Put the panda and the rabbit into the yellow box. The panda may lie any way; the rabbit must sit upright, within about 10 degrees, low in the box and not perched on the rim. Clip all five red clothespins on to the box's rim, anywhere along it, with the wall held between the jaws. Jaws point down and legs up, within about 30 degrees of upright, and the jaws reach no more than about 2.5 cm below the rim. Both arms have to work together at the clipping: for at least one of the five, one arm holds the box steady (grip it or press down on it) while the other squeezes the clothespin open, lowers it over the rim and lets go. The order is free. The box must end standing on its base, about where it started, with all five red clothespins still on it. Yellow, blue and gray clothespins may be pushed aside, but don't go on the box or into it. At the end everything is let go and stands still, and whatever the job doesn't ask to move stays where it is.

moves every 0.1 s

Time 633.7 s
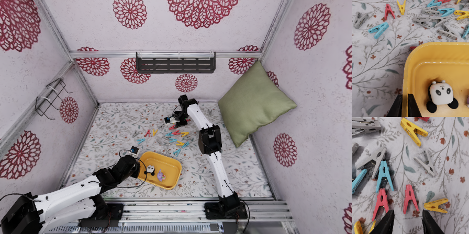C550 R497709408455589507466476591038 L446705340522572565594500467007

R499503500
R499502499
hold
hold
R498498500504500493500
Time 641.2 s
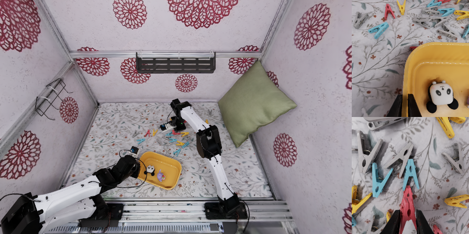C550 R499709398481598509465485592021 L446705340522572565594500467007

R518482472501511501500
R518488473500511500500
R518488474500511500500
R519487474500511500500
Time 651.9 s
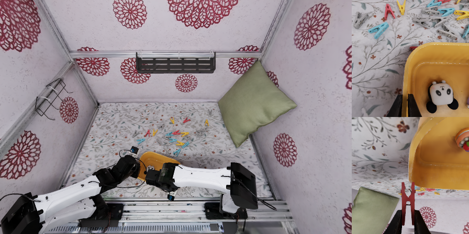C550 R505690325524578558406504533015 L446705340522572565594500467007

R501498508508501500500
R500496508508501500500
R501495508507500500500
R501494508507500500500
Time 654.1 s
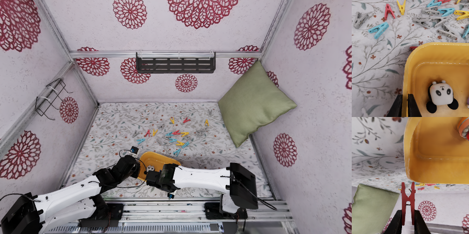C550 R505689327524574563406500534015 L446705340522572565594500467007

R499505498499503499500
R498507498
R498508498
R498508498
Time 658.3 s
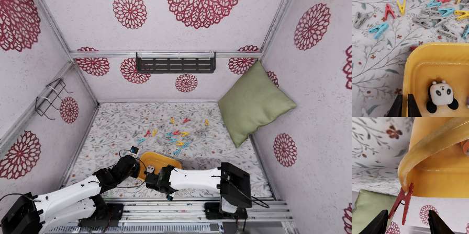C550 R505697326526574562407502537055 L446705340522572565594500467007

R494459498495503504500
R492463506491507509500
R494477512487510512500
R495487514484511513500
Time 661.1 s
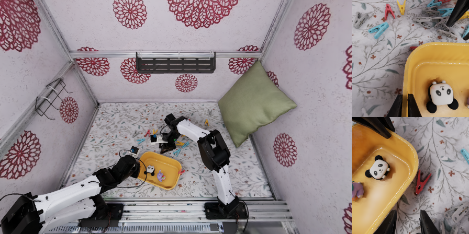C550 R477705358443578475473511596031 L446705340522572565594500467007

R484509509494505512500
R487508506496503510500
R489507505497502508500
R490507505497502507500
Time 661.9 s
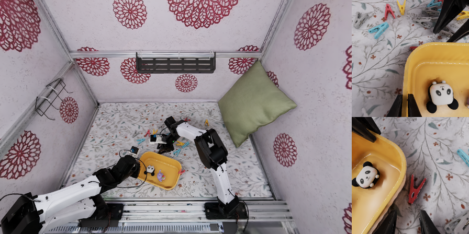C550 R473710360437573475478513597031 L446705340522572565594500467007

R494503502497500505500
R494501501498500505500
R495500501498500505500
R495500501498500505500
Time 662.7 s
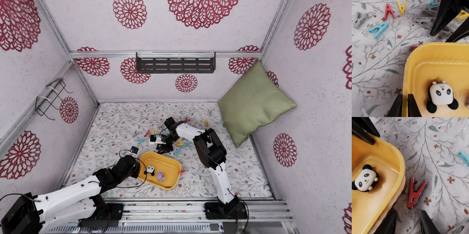C550 R472711360434571473477515596031 L446705340522572565594500467007

R500498502
R500497502
R500498502
R500498502
R500498502
R500498502
R500498502
R500498501
R499498501
hold
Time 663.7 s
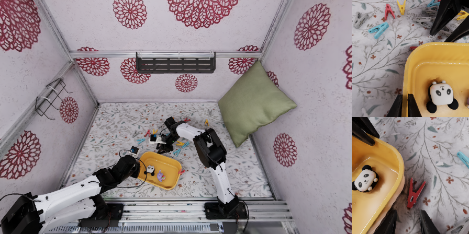C550 R472711360434570473477515596031 L446705340522572565594500467007

hold
hold
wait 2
R497507499500504500500
R494513498500507500500
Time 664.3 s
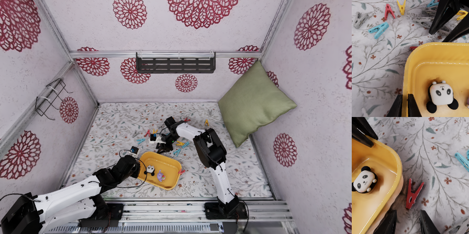C550 R471712361433570475479515597031 L446705340522572565594500467007

R494514497500507500500
R493512497501505500500
R490506500503502501500
R490507499503501501500
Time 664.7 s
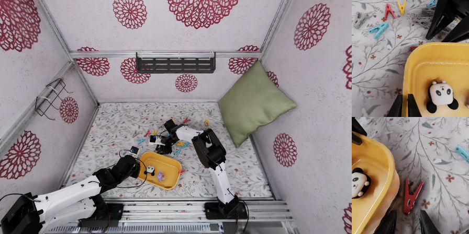C550 R470715360432569477484516597031 L446705340522572565594500467007

R494507498
R496511496
R496514495
R496516494
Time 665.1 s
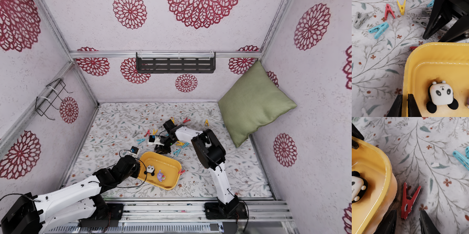C550 R468715361430569479484514598031 L446705340522572565594500467007

R497516494
R498516494
R499516494
R500515495
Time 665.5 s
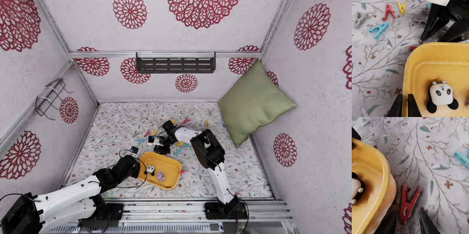C550 R467716361430568479484514598031 L446705340522572565594500467007

R500514494
R501513494
R501513494
R501512494
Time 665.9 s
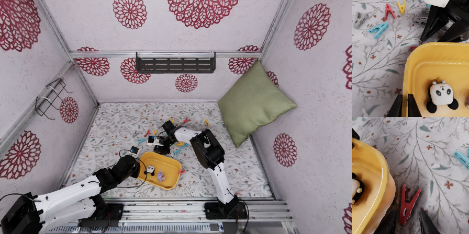C550 R467717361430569479484514598031 L446705340522572565594500467007

R501512494
R501510495
R500507498
R500502500
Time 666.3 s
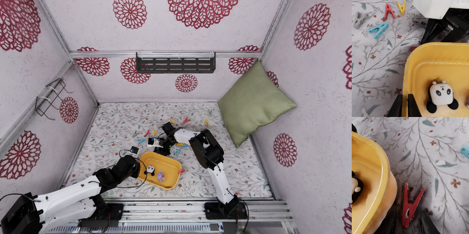C550 R467719360431569479484514598031 L446705340522572565594500467007

R500502500
R501502499
R501502499
R501502499
R501502499
R501502499
R501502499
R501502499
R501502499
R501502499
R501502499
R501502499
R501502499
R501502499500500499477
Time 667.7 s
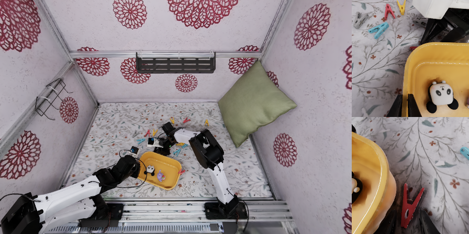C550 R467719360431569479484514598025 L446705340522572565594500467007

R501502499500500499477
R501501499499500499489
R501501499499500499494
R501501499499500499494
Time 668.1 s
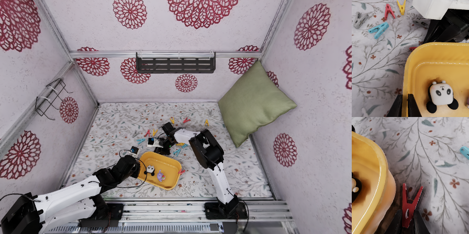C550 R467719360431569479484513598014 L446705340522572565594500467007

R501501499500500499495
hold
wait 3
R500496501
R500492502
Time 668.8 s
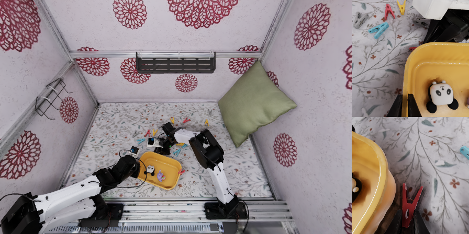C550 R467719360431569479484513598014 L446705340522572565594500467007

R500487503
R500482504
R510464503502504500490
R519447503503508502490
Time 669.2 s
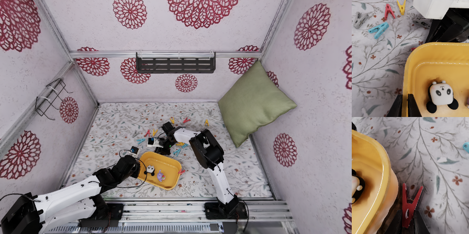C550 R469719358434572478486517598014 L446705340523572565594500467007

R531448502505513502490
R536450504507516505490
R537461504508517506490
R535470506509517507490
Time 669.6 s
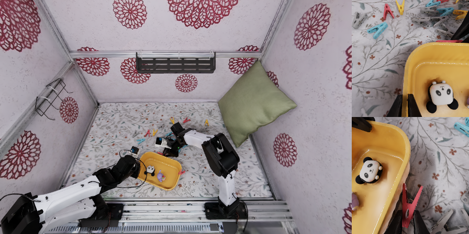C550 R483713354436575487502518598014 L446705340523572565594500466007

R533474510511517507490
R532472515514518508490
R531471517515518508490
R531471517516518508490
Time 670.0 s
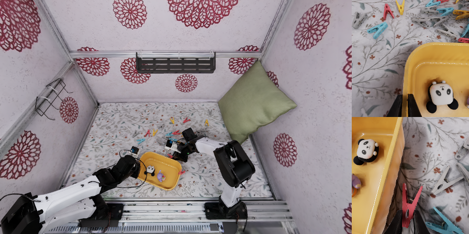C550 R497714351436577501520516597014 L446705340523572565594500466007

R532473518516518507490
R533476517515518507490
R532480517515517507490
R530483517515516506490
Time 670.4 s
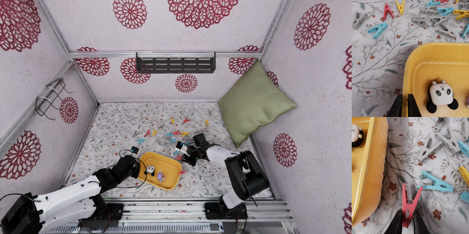C550 R510715349439578516538511592014 L446705340523572565594500466007

R519482518515512506490
R512485520514508506490
R506486521514506507490
R505489520514505506490
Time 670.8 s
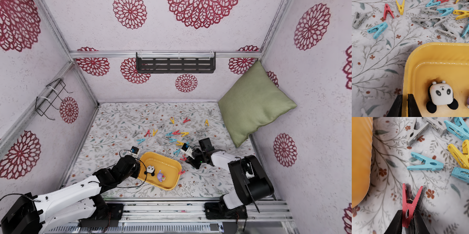C550 R516718349441577523546509589014 L446705340523572565594500466007

R503489519513504506490
R505490517511504504490
R505491516510504504490
R505494515508504503490
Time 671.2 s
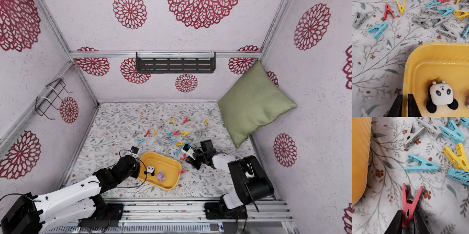C550 R516719350438573528547506588014 L446705340523572565594500467007

R503496514507503502490
R503498513506503501490
R504499511505503501490
R505500509505503500490
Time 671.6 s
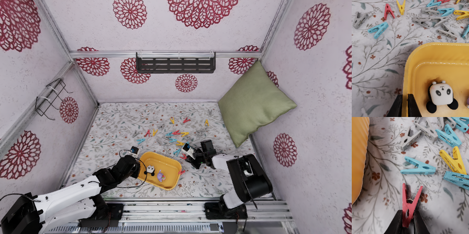C550 R516719351437572530547504588014 L446705340523572565594500467007

R505500507504503500490
R505500506503503500490
R506500506502503499490
R506500505502503499490
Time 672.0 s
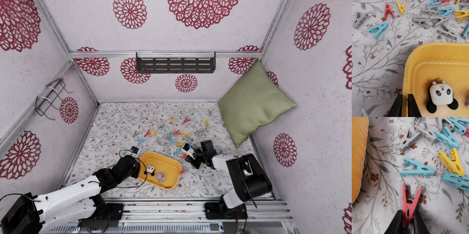C550 R516719352436570531547503588014 L446705340523572565594500467007

R506500505502503499490
R506500505502503499490
R506500505502503499490
R506500505502503499490
R506500505502503499490
R506500505502503499490
R506500505502503499520
R506500505502503499520
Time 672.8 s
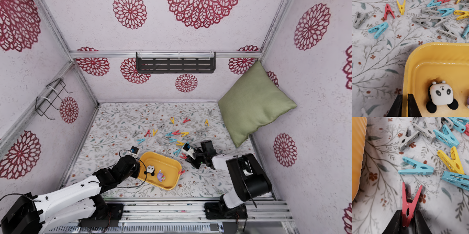C550 R516719352437571532548503588017 L446705340523572565594500467007

R505499504502502499516
R505499505502502499500
R505499505
R505499505
R505489505
R505479505
R502477506498502493500
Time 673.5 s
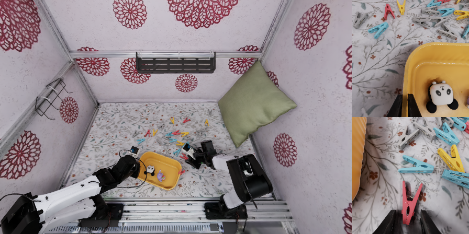C550 R517719351439573531549504587033 L446705340523572565594500467007

R497476508495501487500
R491475512495500483500
R488478512494499482500
R491486508491501480500
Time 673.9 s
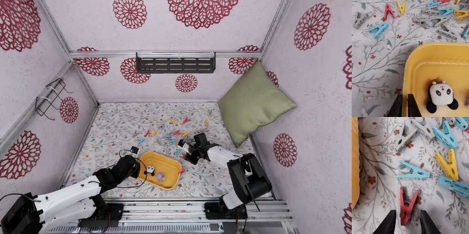C550 R515715354454585524548501588033 L446705340523572565594500467007

R493491505489502479500
R493490505489502480505
R493487506490502480505
R496487505494502487500
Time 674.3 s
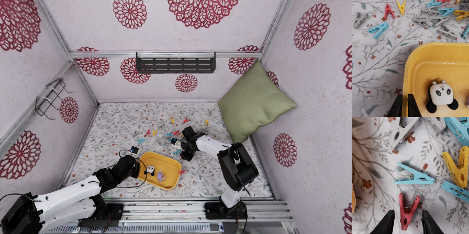C550 R512716355473595513549502587037 L446705340523572565594500467007

R496487503495502488500
R496487502494502488500
R491486506495501490500
R489486508496501490500
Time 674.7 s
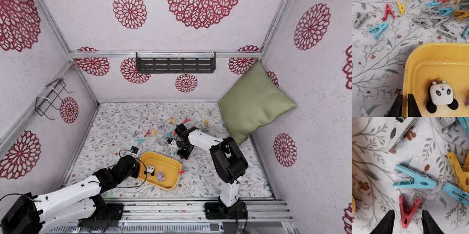C550 R511716356491599504549501587037 L446705340523572565594500467007

R491487506495501489500
R491488505495501489500
R493488504497501494500
R496487501
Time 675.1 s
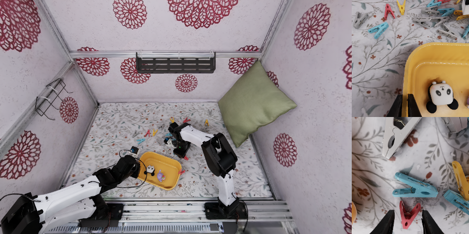C550 R510716356503600497549501587037 L446705340523572565594500467007

R497486502
R494486505502501503500
R492486507503500504500
R491486508503500505500
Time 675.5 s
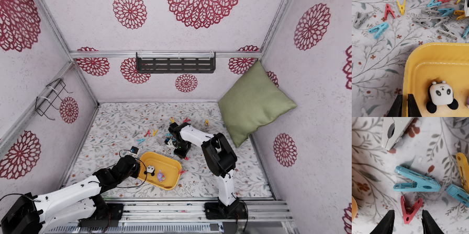C550 R511716355505600495550502587037 L446705340523572565594500467007

R491488507503500505500
R494491504502500504500
R497493502502500503500
R497494501
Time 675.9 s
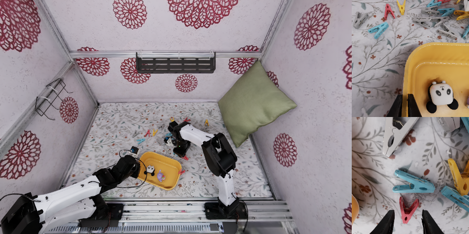C550 R509714357503600497550501587037 L446705340523572565594500467007

R497494501
R498495502
R498496502
R499499501
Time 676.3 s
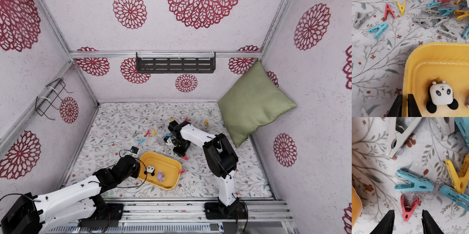C550 R509713357502600498550501587037 L446705340523572565594500467007

hold
hold
hold
hold
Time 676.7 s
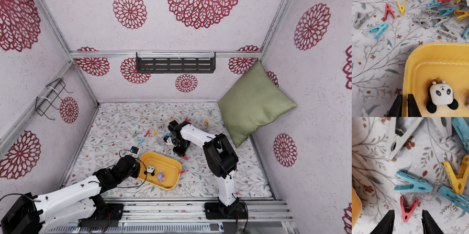C550 R508713358501600499550500587037 L446705340523572565594500467007

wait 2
R501501499
R501501499
R501501499
R501501499
R501501499
R501501499499504499500
R501501499499509499500
R502500499499512499500
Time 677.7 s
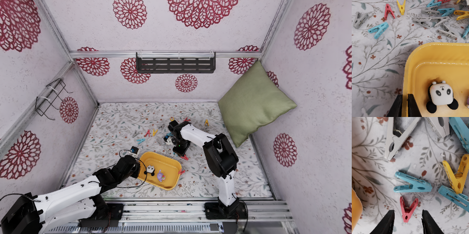C550 R508713358501600499553500585037 L446705340523572565594500467007

R502500499499514499500
R502504499499511499500
R501509499499508499500
R501513499499504499500
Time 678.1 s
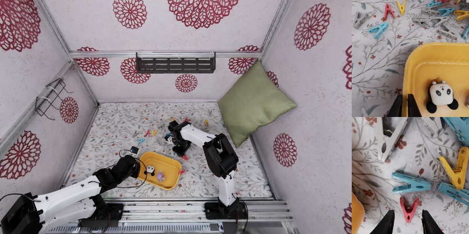C550 R509713357501600499560500580037 L446705340523572565594500467007

R500515500
R500515501
R499512502
R500513502
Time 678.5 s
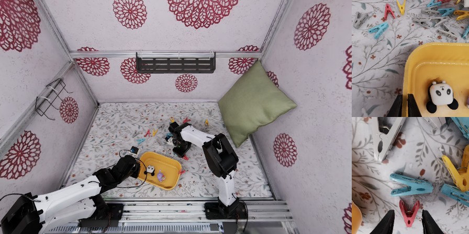C550 R509715357501600499561500579037 L446705340523572565594500467007

R500515502
R500517501
R500516500
R500516500
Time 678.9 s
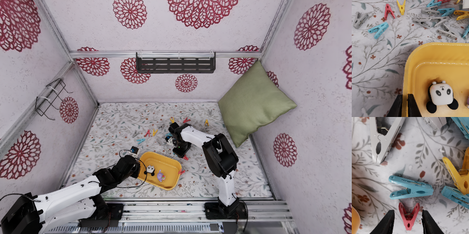C550 R509716357500600500561500579037 L446705340523572565594500467007

R501515500
R501514500498502498500
R501514499498502498500
R502514499497501498500
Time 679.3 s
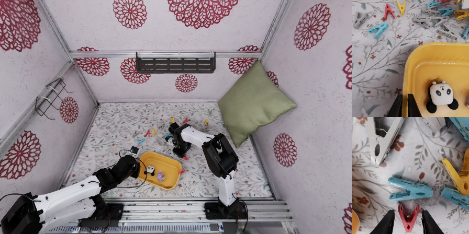C550 R509717357500600500561500579037 L446705340523572565594500467007

R502513499497501498500
R502511499
R500506499
hold
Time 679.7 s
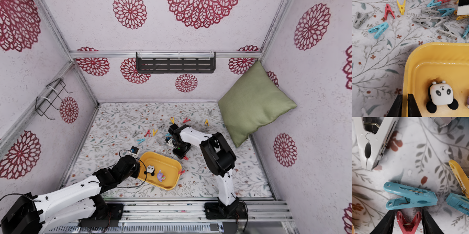C550 R509720357501600499562500579037 L446705340523572565594500467007

hold
hold
R500500500500500500473
R500500500500500500473
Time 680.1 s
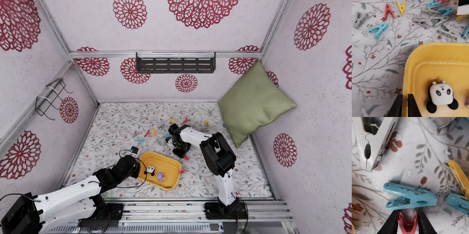C550 R509720357501600499562500579020 L446705340523572565594500467007

R500500500500500500485
hold
hold
hold
R500500500500500500506
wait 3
R500491500
R500482500
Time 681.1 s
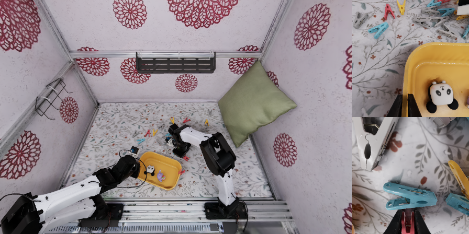C550 R509720357501600498562500579015 L446705340523572565594500467007

R494464500503499505500
R486446501506498511500
R478442502511497517500
R472444503514495522500
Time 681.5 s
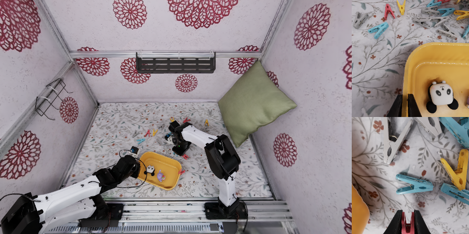C550 R506710357493600502561502579015 L446705340523572565594500467007

R468454502515494524500
R467466499514494524500
R465471500514493525500
R463469503516493526500
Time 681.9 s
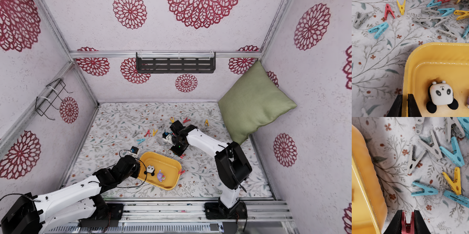C550 R501704355476597510558505581015 L446705340523572565594500467007

R462465506518493528500
R460462507519494529500
R459461508519494529500
R458460508519494529500
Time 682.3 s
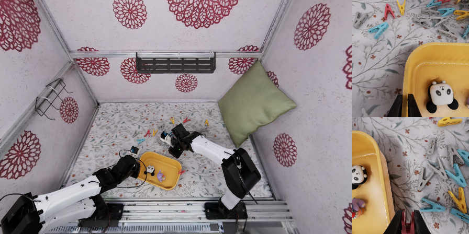C550 R493700354456588520553508585015 L446705340523572565594500467007

R459459508519494530500
R459458508519494530500
R459457508520494531500
R459455508521494532500
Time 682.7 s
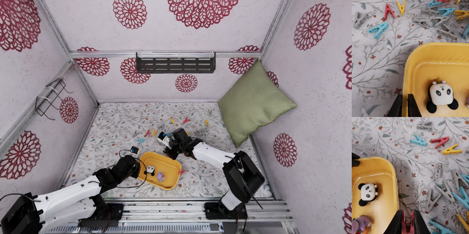C550 R483698354435571527547509588015 L446705340523572565594500467007

R460454507521495532500
R460452507522495532500
R459453505522494533500
R461458503520493531500
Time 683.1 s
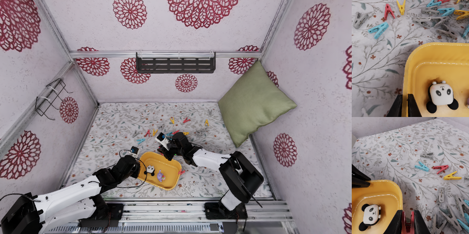C550 R474693356420549535543506590015 L446705340523572565594500467007

R469466502516494525500
R475473501513495521500
R481478501512497518500
R484480501511497516500
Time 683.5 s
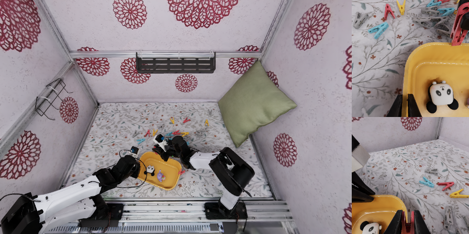C550 R468692356412534535538505592015 L446705340523572565594501467007

R487483500510498514500
R489485500509498512500
R491486501508499510500
R493485502507499509500
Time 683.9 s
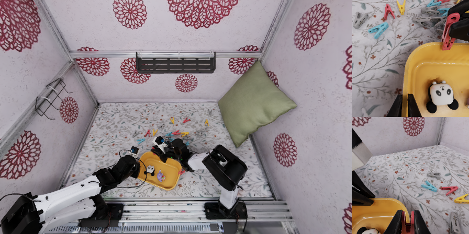C550 R466694356410527534537504593015 L446705340523572565594500467007

R495483502507499508500
R496483501506499507500
R496483501506500506500
R497484501505500505500
